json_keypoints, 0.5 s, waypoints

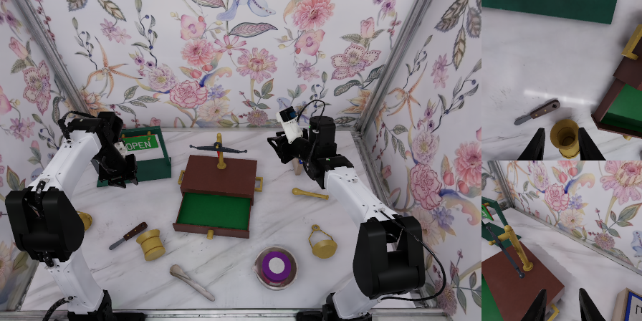R 457 -159 253, 74 57 -36, 61 -79 0, 32. L 364 284 154, 7 -10 -99, 27 -96 11, 33. Camera -144 -53 865, 64 0 -77, -1 -100 0
{"right": {"points": [368.2, -228.0, 296.3, 440.5, -138.5, 253.4, 472.6, -179.6, 253.3]}, "left": {"points": [355.1, 295.2, 273.5, 370.9, 258.3, 157.3, 356.3, 309.2, 151.4]}}

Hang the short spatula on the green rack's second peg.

{"right": {"points": [368.2, -228.0, 296.4, 440.5, -138.5, 253.6, 472.6, -179.7, 253.5]}, "left": {"points": [321.9, 280.9, 226.2, 303.4, 256.8, 107.0, 323.3, 307.3, 106.0]}}
